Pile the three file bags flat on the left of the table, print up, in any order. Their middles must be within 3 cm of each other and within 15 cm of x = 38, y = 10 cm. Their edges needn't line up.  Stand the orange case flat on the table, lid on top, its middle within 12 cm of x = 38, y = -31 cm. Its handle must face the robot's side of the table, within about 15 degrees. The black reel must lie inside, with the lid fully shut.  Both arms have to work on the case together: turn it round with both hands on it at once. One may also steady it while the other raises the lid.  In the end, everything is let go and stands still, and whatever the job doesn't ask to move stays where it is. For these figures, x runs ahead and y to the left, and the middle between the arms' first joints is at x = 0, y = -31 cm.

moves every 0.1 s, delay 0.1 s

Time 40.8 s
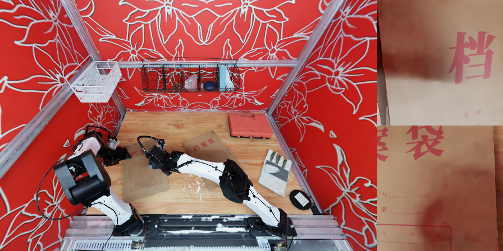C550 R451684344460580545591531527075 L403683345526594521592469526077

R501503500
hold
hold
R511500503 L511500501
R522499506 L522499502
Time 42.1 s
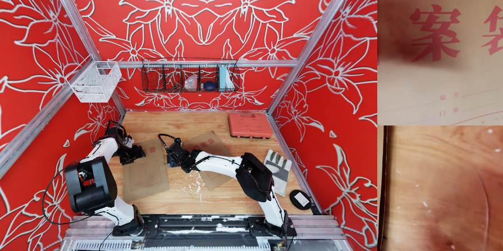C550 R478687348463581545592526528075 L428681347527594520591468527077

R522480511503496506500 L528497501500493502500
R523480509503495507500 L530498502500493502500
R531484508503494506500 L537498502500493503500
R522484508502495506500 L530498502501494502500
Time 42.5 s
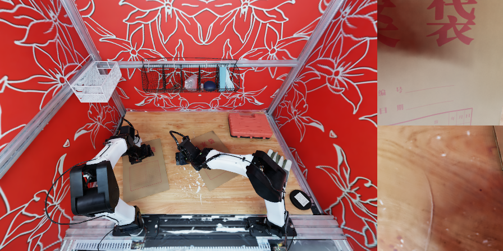C550 R489685351462580546592527530075 L440681347527594520591468528077

R522484510503495506500 L528498502501493503500
R522485508503494506500 L529499503501492503500
R531488507503494505500 L536499504501493503500
R523486507503495505500 L529499503501494502500
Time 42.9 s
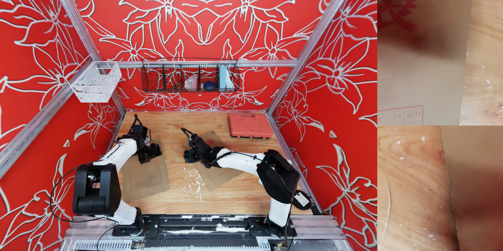C550 R500685354460579546591528531075 L452681348526595520590469530077

R522486509503495505500 L526500504501492502500
R523487508504494506500 L529500506502492502500
R530489507503493505500 L536501507502492503500
R524489506503495505500 L530501507502494502500
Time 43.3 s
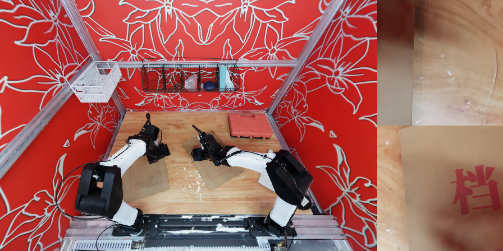C550 R511685356459578547590528532075 L463680347525594521589469532077

R522487508504494505500 L528501510502493502500
R523488507504493505500 L530500512502492502500
R530491507503493505500 L537500513503492503500
R523490507503494505500 L531499511503494502500
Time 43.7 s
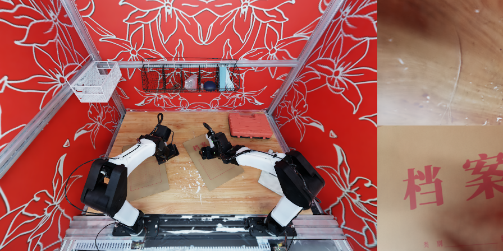C550 R523684360458577548590528534075 L475681348525595520589470535077

R522491506503494505500 L529500511503493502500
R523491506504492505500 L530501511502492502500
R529492506504492505500 L538502512503493503500
R523491506504494504500 L532501509503495502500
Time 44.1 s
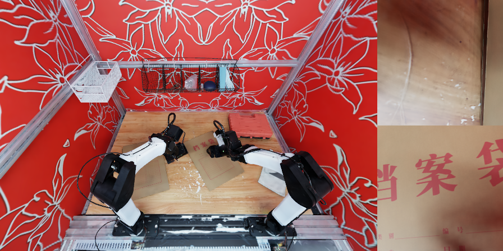C550 R534685362456576548589529535075 L486682349524595521588470537077

R522491505504493504500 L530502509503494502500
R523492505504492505500 L531502509503493502500
R527493505504492505500 L535504511503493502500
R528494506503493505500 L536504508502494502500
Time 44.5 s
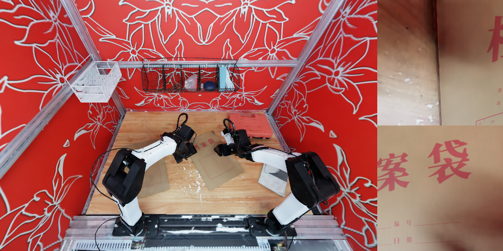C550 R545686365455575549589529536075 L497683350523595522587470539077

R520494504504492504500 L530504507502494502500
R507494500503492504500 L516502507502494503500
R498502497502493504500 L506509505502495503500
R492508495501494504500 L500515504502496504500
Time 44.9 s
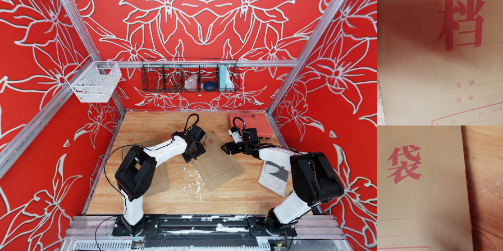C550 R552685367454573550587528539075 L506683351524594523586469541077

R491513495500495504500 L499519504502497504500
R492511497499496504500 L499517503502497503500
R492510498499496504500 L498517501502498503500
R493509499500496504500 L498516500502498503500
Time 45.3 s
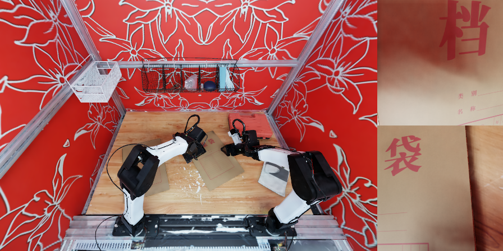C550 R552688367453573549587529540075 L506686352523594524585469542077

R493510498500496503500 L498517500501498503500
R493511497499497503500 L498517500501498504500
R493511497499497503500 L498517500501499504500
R494509498499497503500 L497515500501499504500
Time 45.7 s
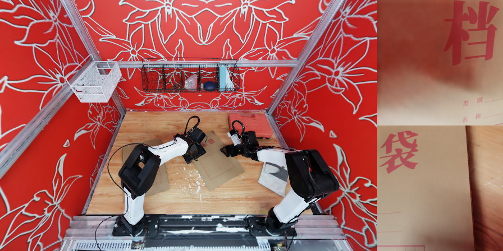C550 R552691367452573549587529541075 L506689353523594524585469542077

R495509498499497503500 L497515499501499503500
R495506498499497503500 L497513499501499503500
R494505497499497503500 L497511499501499503500
R494504496499497503500 L497509499501499504500
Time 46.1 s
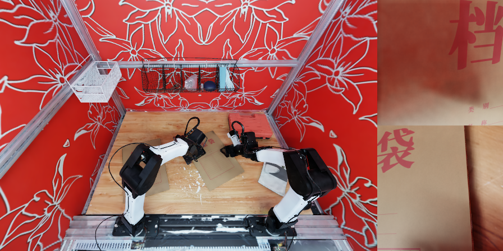C550 R552692367452573550587529541075 L506690353523594524585468542077

R494504496499497503500 L497509499501499504500
R494504496499497503500 L497509499501499504500
R494504496498497503500 L497508499501499503500
R495504496498498503500 L498505499
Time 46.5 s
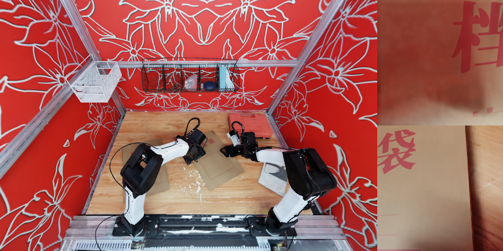C550 R551692367451572550586529542075 L506692353521595524586470542077

R497504496498498502500 L498503500
R498504496 L498503500
R499505496 L498503500
R500505496 L498503499
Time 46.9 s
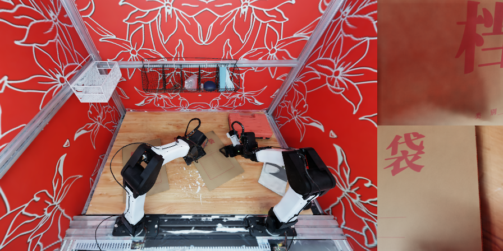C550 R550691367449570549584530544075 L506692353521595525585470543077

R501505496 L498503499
R501505496 L498503499
R501505496 L498503499
R501505496 L498503499
R501504496 L498503499
R501505496 L498503499
R499501495 L501500501
R497497494 L503497502
R495498493 L506498503
R492499491 L508498505
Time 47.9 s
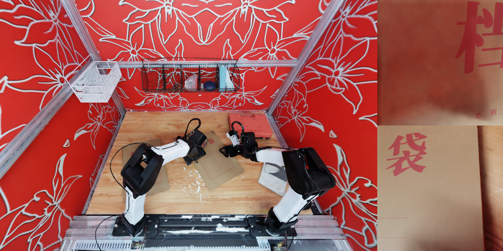C550 R550691367449570549584531544075 L506692353520595526585470543077

R490499490 L510498506
R489499490 L511498505
R489498490497501501500 L512498504500501499500
R490498490497500501500 L512497504500501497500
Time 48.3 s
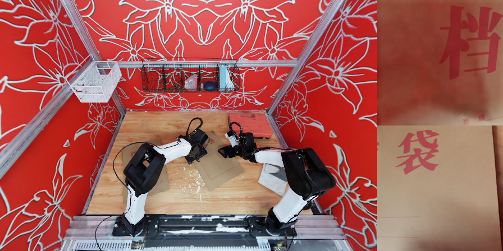C550 R547692366449570549584530545075 L508692354519594526586471543077

R490498490497499502500 L513496504501501496500
R488498488496498502500 L516495505501502495500
R487497488496497502500 L517493505502502494500
R486496487496497503500 L518490506502502494500
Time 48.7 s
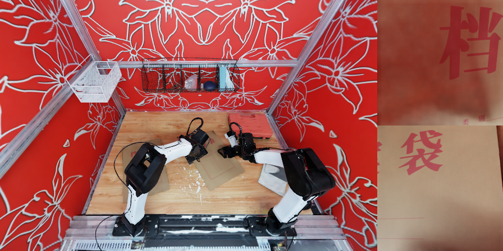C550 R547692366449571550585530544075 L508692354519595526586471543077

R487492487496497503500 L518484506502502494500
R487487488497497503500 L517479506502502494500
R486474488498497504500 L517466505502502493500
R487462490500497504500 L518454506502502493500
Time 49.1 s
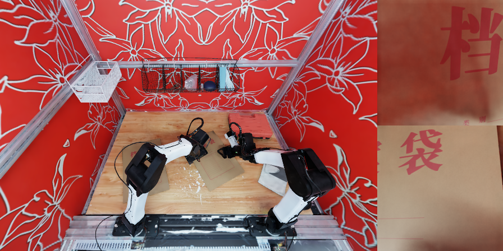C550 R547691364450572548585531543075 L507692354517595525586473543077

R477451491502497505500 L512444507504503491500
R465441496507497507500 L506436508506503489500
R449442499509496508500 L495442507507504488500
R441446501510496508500 L489447509508505487500
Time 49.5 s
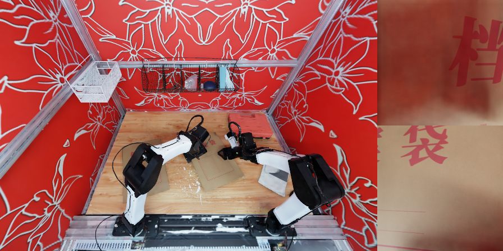C550 R544686359452575545586532540076 L503684353514596523587477544077

R437452501509496509500 L488456508508506486500
R435455501509496510500 L487467504507508487500
R434455504511498510500 L487472502506509487500
R433455507512498511500 L486474502506510486500
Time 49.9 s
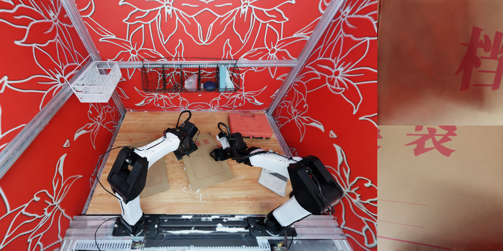C550 R530684355452577543586531541076 L489679353513596524587478545077

R433457509512499511500 L485475504506510485500
R433457510512500512500 L485475505507511485500
R432456511512501512500 L485475505508511486500
R432455511512501513500 L485476504508511486500
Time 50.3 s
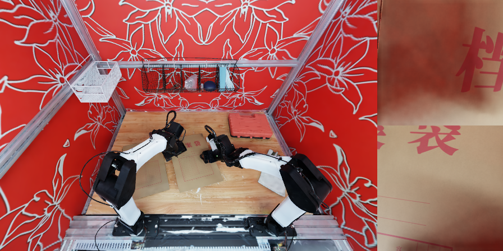C550 R516684353454577543587529541076 L474679351514596522587477544077

R446454513512501513500 L499476505508510487500
R446454511512501513500 L498477504507511487500
R443454510511501513500 L494479503507511487500
R432454507511500514500 L483480501506510487500
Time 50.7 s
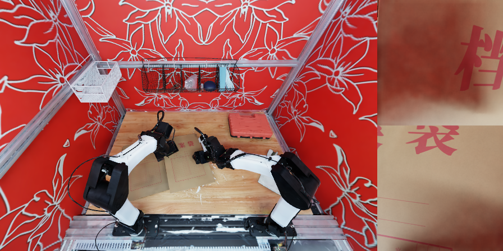C550 R506684352456577545588528538076 L465679351515596522588476541077

R441454507511500514500 L494480502506509488500
R443454506511500514500 L494480502506510488500
R442454506510501514500 L493482498505511488500
R445453508511500515500 L497482497504509488500
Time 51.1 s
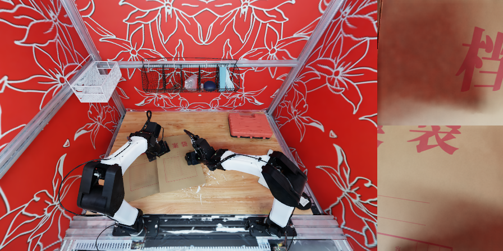C550 R496684351457577546589527537076 L454679351516596523589475539077

R440453505510500515500 L493482496504509489500
R439453504510501515500 L490483495504510489500
R445453506510500515500 L496484495503510489500
R441453503510500516500 L493484494503509489500
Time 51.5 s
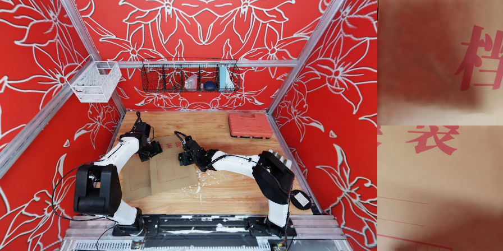C550 R485684350457577548589527537076 L443678350517596523588475540077

R440454502509501515500 L491484493503510489500
R432454503509502515500 L482485493503510489500
R441454502509500515500 L493484494503509489500
R444454500508501515500 L494484496503510489500
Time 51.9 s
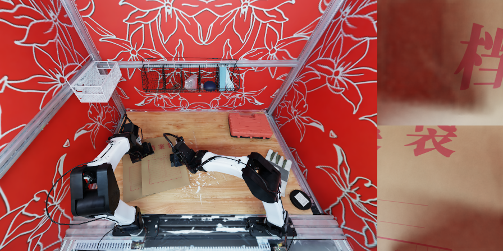C550 R474683348457576549589527537076 L432679348517596521589476539077

R444455500508502514500 L493484497504510488500
R433454500508502515500 L482484498504509488500
R442455497508500515500 L491485500504508489500
R446457495507500514500 L494486500503509489500
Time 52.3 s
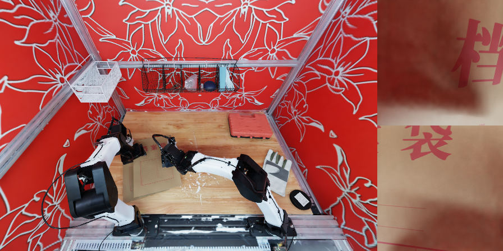C550 R463683347458575551590526535076 L421679346518596521589475537077

R448458497506502513500 L493485500504510489500
R440457499507503514500 L482486499503508489500
R440459496507502514500 L480486498503507489500
R449465495506502512500 L485489498503507490500
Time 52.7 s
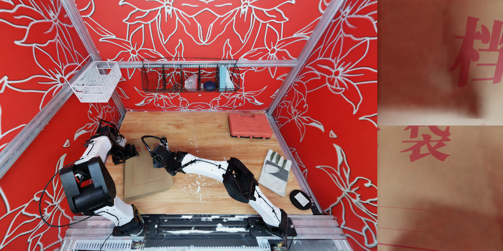C550 R452682347459575552590527533076 L410679345518596519590476535077

R458471499506503510500 L490491499504508491500
R469480502505503510500 L502500500504507491500
R477488502505502510500 L510507502504506491500
R483494502505502510500 L515513504504505491500
